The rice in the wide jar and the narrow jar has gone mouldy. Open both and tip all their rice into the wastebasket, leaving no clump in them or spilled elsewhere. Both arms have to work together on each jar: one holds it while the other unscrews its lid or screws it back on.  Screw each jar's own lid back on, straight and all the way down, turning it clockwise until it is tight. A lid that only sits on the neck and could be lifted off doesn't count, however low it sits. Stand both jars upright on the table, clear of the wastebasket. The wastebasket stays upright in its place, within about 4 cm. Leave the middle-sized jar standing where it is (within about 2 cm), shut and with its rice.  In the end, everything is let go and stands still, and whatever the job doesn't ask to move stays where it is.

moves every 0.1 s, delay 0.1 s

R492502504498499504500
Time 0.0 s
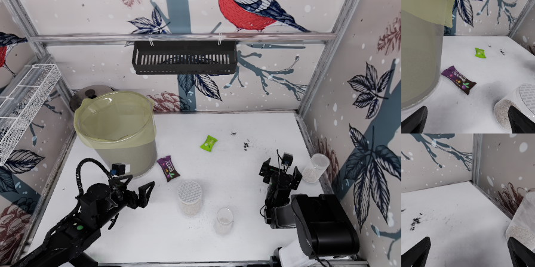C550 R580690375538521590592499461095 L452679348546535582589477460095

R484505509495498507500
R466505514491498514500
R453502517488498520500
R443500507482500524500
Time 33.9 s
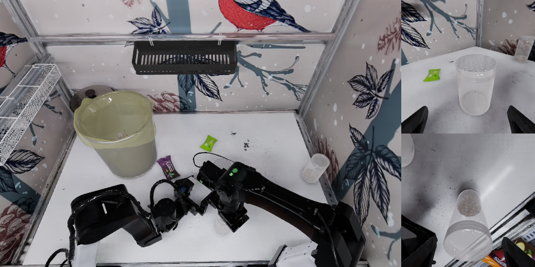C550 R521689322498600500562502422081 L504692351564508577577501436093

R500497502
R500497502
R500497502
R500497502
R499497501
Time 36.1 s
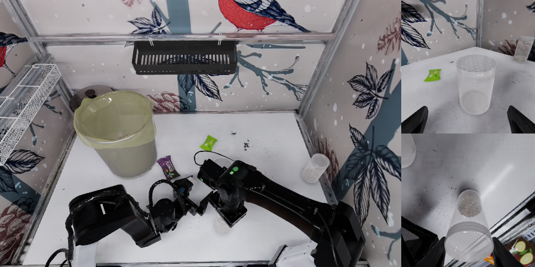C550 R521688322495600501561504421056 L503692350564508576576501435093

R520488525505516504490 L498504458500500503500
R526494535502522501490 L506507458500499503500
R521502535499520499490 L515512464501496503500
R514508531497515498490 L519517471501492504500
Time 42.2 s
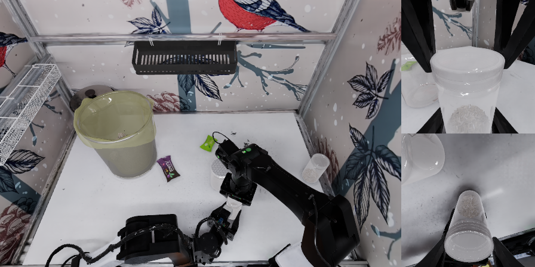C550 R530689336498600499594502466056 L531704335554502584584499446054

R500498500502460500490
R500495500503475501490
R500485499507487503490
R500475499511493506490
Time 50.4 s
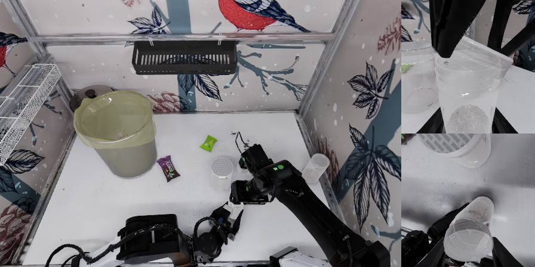C550 R532683334469594516595529511055 L533700334557498582582494443054

R560481499504531485490 L495517502498498508490
R555489495500528485490 L497507503499498503490
R535499492497518489490 L499499502
R520503494497510493490 L499500502
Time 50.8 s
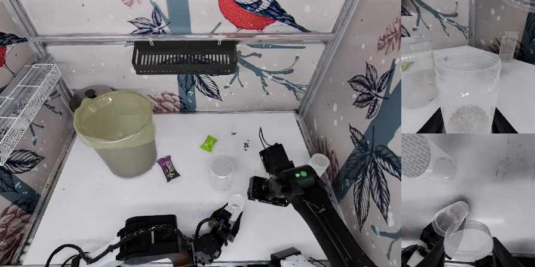C550 R547676335485595529597519487055 L532704334556503583583499444054

R509502496498505496490 L499499502
R505500498499503498490
R504500499
R503500500
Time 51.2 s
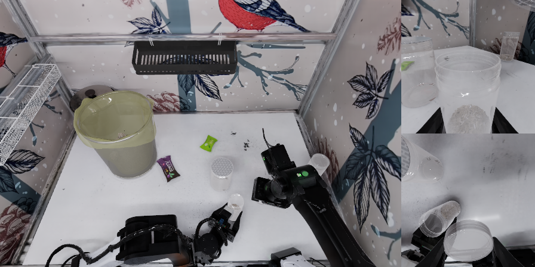C550 R550676333491596527597515481055 L532704334556502583583499444054

R502500500
hold
hold
hold
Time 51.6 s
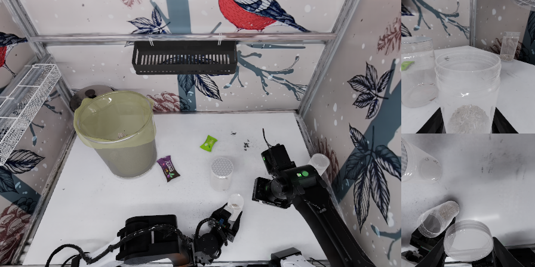C550 R551677333492596527597514480055 L532704334556502583583499444054

hold
L501490502501500498490
L501481502501499496490
L502466504500500493490
L503452506499501490490
L501430512496504485490
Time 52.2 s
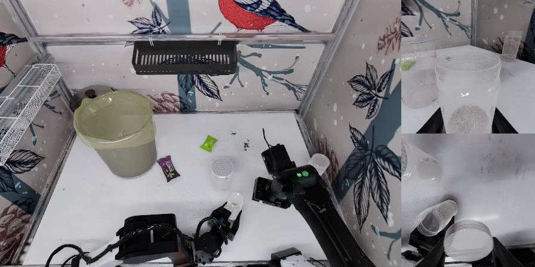C550 R551677333492596527597514480055 L532703335554504584584499446054

L498414515492507480490
L492410517488511479490
L488415516485513480490
L484427516481516484490
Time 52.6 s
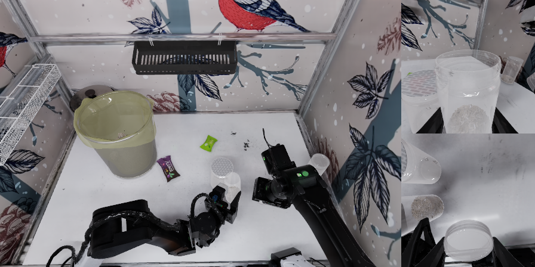C550 R551677333492596527597514480055 L528680344554502584583482447054

L482436516479519487490
L478443516477520490490
L476443516475521491490
L473441510475522491490
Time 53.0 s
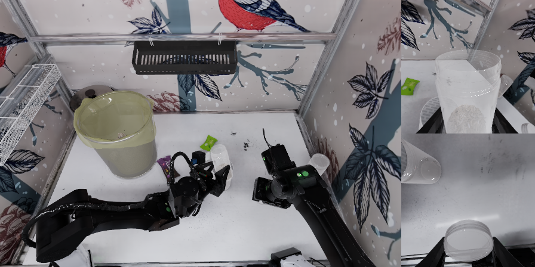C550 R551677333492596527597514480055 L518660355562511578575462446054

L469437504474523490490
L462442497474522491490
L457447494474522492490
L453455494475520493490
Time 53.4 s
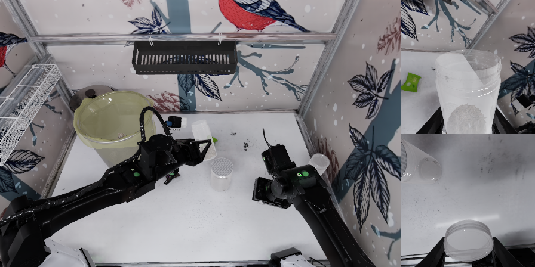C550 R551677333492596527597514480055 L502643365570525567566443452054

L451460494477519494490
L451466498480517494490
L451469500483516494490
L453474507486515493490
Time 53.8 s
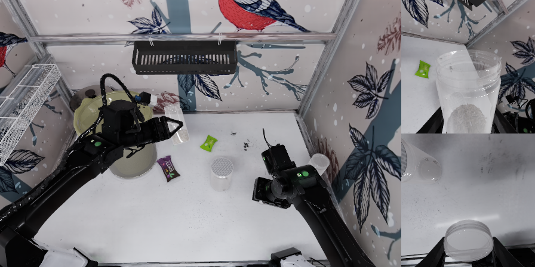C550 R551677333492596527597514480055 L481633372575537556561429465054

L454482514489514493490
L456487515485510488490
L456485512482507483490
L463479506475502476490
